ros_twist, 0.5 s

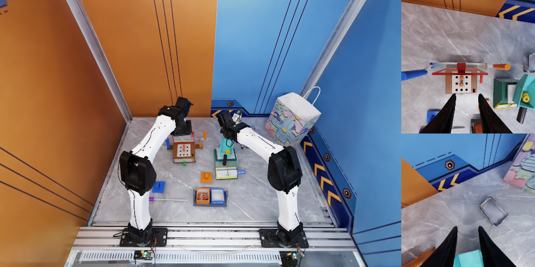R 510 -118 169, 72 -24 -65, -41 -91 -11, 35. L 442 148 215, 41 -6 -91, 7 -99 10, 38. Camera -124 54 879, 64 1 -76, 1 -100 0

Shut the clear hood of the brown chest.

right_twist: {linear: {x: 0.000, y: 0.000, z: 0.001}, angular: {x: 0.00, y: 0.01, z: 0.01}}
right_gripper: {position: 0.036}
left_twist: {linear: {x: -0.001, y: -0.002, z: -0.005}, angular: {x: 0.01, y: 0.01, z: -0.03}}
left_gripper: {position: 0.038}
